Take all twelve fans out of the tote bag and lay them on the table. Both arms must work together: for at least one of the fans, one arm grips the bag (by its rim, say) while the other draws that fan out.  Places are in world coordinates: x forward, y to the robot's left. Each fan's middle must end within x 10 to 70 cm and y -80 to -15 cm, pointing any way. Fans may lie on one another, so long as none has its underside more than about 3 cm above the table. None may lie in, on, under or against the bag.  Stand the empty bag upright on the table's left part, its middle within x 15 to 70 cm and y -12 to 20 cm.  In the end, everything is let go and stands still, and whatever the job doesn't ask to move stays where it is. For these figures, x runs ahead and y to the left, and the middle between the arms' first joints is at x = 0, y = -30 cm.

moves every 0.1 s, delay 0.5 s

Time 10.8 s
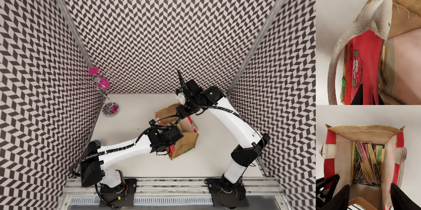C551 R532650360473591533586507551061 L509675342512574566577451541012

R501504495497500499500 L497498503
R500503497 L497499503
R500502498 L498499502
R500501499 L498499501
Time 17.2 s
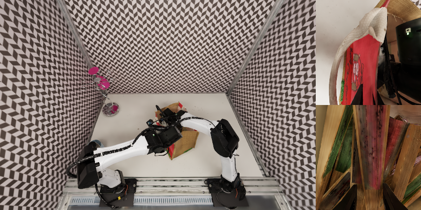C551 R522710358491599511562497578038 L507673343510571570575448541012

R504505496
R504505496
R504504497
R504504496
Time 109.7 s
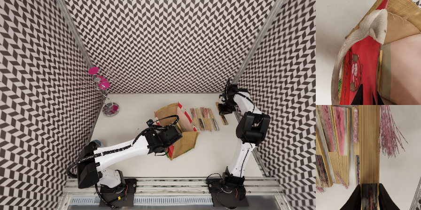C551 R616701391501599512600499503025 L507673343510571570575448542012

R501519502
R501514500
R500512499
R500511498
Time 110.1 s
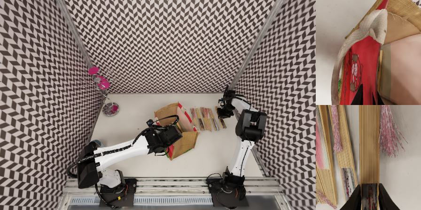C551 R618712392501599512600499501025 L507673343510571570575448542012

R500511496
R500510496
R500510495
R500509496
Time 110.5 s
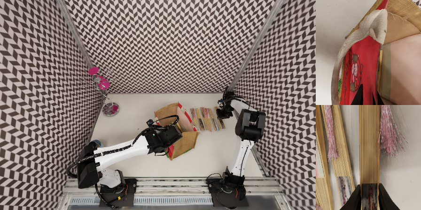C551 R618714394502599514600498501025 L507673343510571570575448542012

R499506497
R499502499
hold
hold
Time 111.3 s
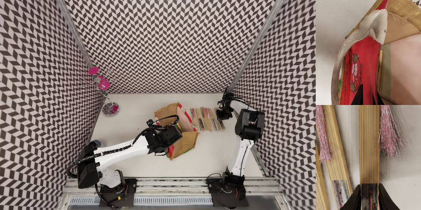C551 R619717393501599512600499501025 L507673343510571570575448542012

R500498500500500500514
R500492500500500500512
R500486500
R496469498501499500500
R492452498503499500500
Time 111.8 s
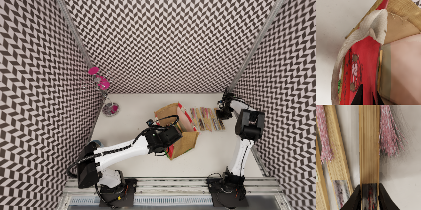C551 R619717393500599512600499501026 L507673343510571570575448542012

R478430493508496500500
R465411488512494500500
R451400482515492500500
R442403476515491501500
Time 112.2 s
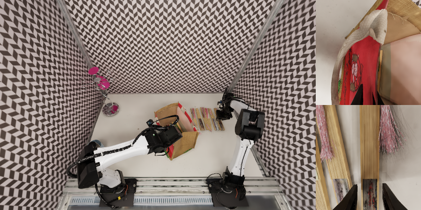C551 R618717392500599510600500501037 L507673343510571570575448542012

R442413470512492502500
R445420468510492502500
R447419470510493502500
R447413472513493501500
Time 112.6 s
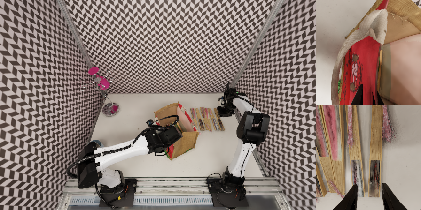C551 R611694390500598520600499506037 L507673343510571570575448542012

R444419469512493502462
R442430464510493502462
R440457461503493502485
R438478460499494502500
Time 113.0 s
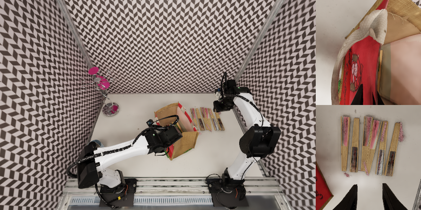C551 R592669382495595532599499517037 L507673343510571570575448542012

R434493459496493502500
R430496460496493503500
R428497463497493504500
R428499467497494504500
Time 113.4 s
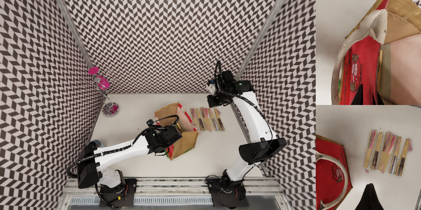C551 R570647374486590542595501530000 L507673343510571570575448542012

R443518476495497501500
R457534484493499497500
R479557494490502492500
R492572503489503489500
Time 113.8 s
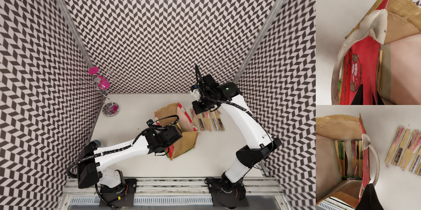C551 R545647360478592533590506543000 L507673343510571570575448542012

R498577508492504490500
R499573512496504492500
R498561516501504497500
R498554521505505499500
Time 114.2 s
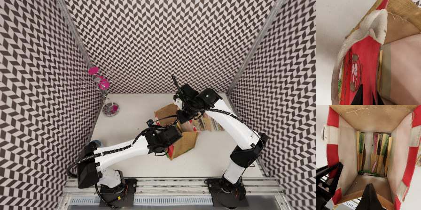C551 R529657351478595521587509548000 L507673343510571570575448542012

R498552523506506500500
R498553523507506499500
R497543521507505499500
R497531519507504500500
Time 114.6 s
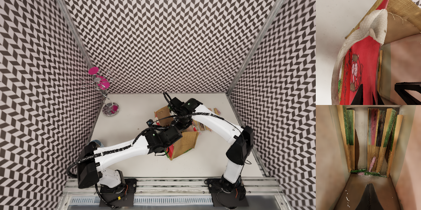C551 R530684349492599507589504545000 L507673343510571570575448542012

R496513517507503501500
R497503514506502501500
R498500511505502500500
R500500508504501499500
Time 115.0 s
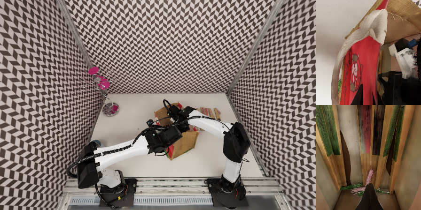C551 R531702352495600507591502541000 L507673343510571570575448542012

R501500506503501498500
R502500506503501498500
R502500505502501498500
R500499504
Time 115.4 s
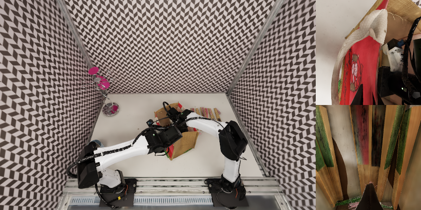C551 R530705355493599510592503539000 L507673343510571570575448542012

R500499503
R499498502
R498497502
R498497501
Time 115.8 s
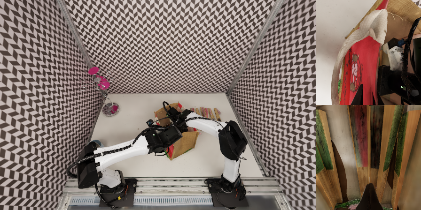C551 R530706356494599512592501538000 L507673343510571570575448542012

R498498501
hold
hold
R501503500501500500500
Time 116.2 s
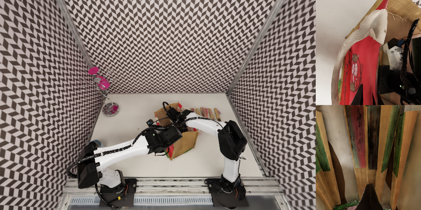C551 R531706356496599512592500538000 L507673343510571570575448542012

R502507500501501499500
R502513500
R504518498500502498500
R504526497
R504530497
R503526497
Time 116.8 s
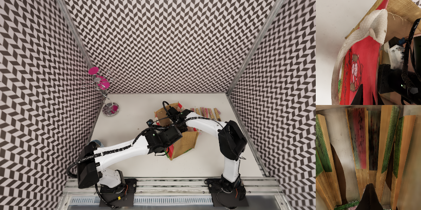C551 R530705357495599514593500538000 L507673343510571570575448542012

R502521497
R501512499
R501508499
R502507497
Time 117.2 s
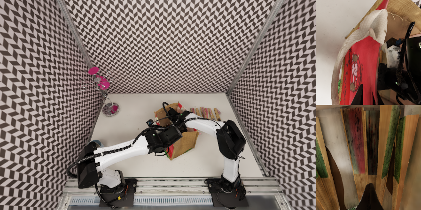C551 R531711357496599514593499536000 L507673343510571570575448542012

R503507496
R504507495
R504507495
R500506494
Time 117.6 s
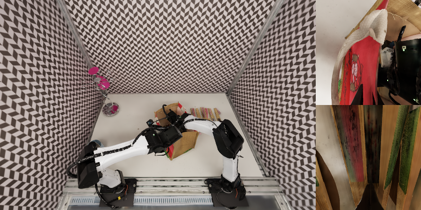C551 R530714358496599515593499536000 L507673343510571570575448542012

R494504495
R487503493
R481503491
R475504489
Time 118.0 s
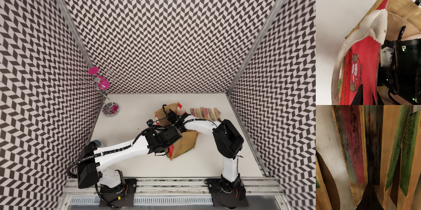C551 R531715357496599514593499536000 L507673343510571570575448542012

R474504487
R480505488
R486505489497500500500
R492496491496500499500
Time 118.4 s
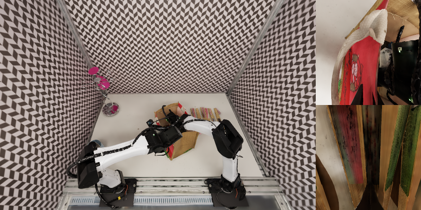C551 R529716357497599516594497535000 L507673343510571570575448542012

R494487492496500499500
R498476492496498500500
R503466494497497502500
R507468495497496503540
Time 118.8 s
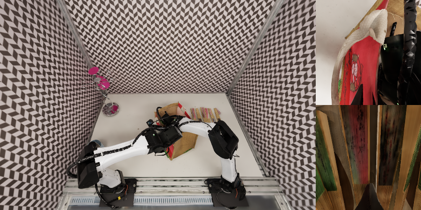C551 R523716355497598517593497535000 L507673343510571570575448542012

R509469497498495504540
R505473499500496505540
R502479499500496504529
R499484497500496503521
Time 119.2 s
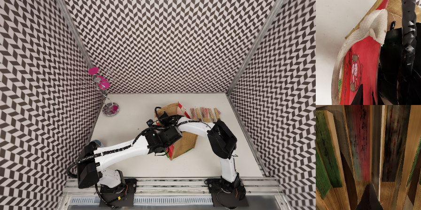C551 R522713354499599514593496535000 L507673343510571570575448542012

R499486496500497503507
R498486497500497503500
R498486497500498503500
R498488498500498503500
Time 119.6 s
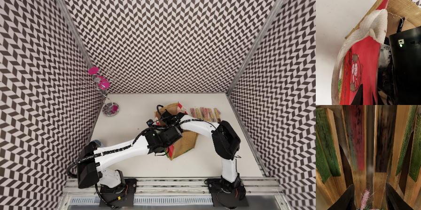C551 R525709354497599513593498537060 L507673343510571570575448542012

R498491499
R498495500
R499498501
R499499501
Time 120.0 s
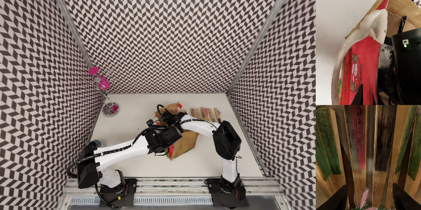C551 R525708353496599513592498539067 L507673343510571570575448542012

R499499502
R499499502
R499499502
hold
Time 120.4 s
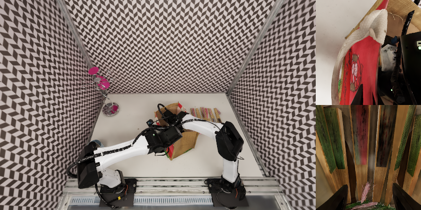C551 R524706353495599512592500540067 L507673343510571570575448542012

hold
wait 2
R505504507501502498460
R510508513501504497460
R514512518502506496460
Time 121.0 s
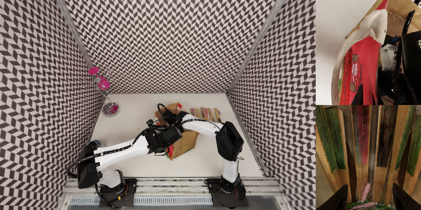C551 R524705353494599513592500540067 L507673343510571570575448542012

R515517519502506494472
R510526513501504494483
R506534507500502495500
R503535503500501496500
R504535500500501496500
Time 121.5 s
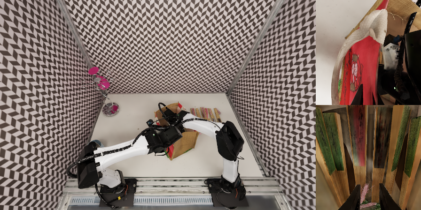C551 R526705356495599514593500537017 L507673343510571570575448542012

R505529500499501496500
R505523499499501496500
R505519499499501496500
R506518497499501496500
